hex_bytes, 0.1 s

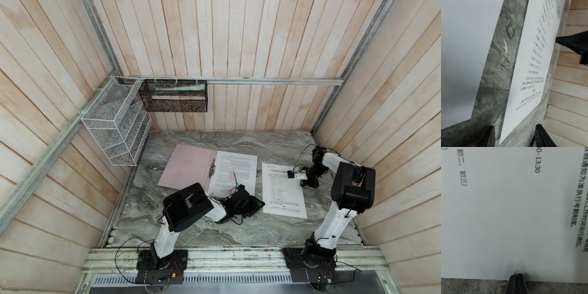R 441 860 465, -14 99 0, 12 2 99, 0. L 198 850 345, 83 49 26, 46 -87 16, 37. Camera 876, 0 76 65, 100 -1 0

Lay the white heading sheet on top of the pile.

7F980281F800800800FFF7FE7FB80C800800800980
